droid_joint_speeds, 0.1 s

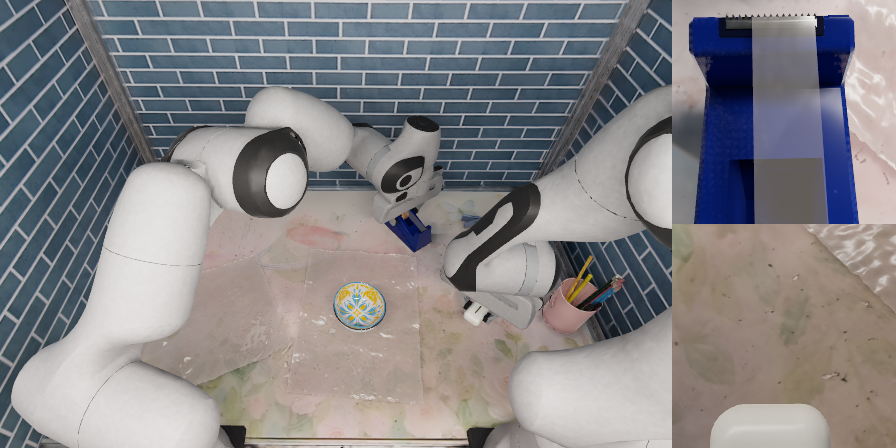R joints -14 -1 22 -168 13 155 -94, 278 -267 92, -22 6 -97, 70 70 -11, 37. L joints -19 48 -24 -88 24 131 139, 547 -134 106, 0 0 -100, -56 83 0, 57. Camera -142 41 863, 65 0 -76, 1 -100 0

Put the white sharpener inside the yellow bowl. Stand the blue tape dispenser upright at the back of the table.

[0.21, 0.08, 0.18, 0.13, -0.01, -0.05, -0.04, 0.62, 0.18, 0.03, 0.02, 0.02, 0.00, 0.02, 0.20, 0.35]
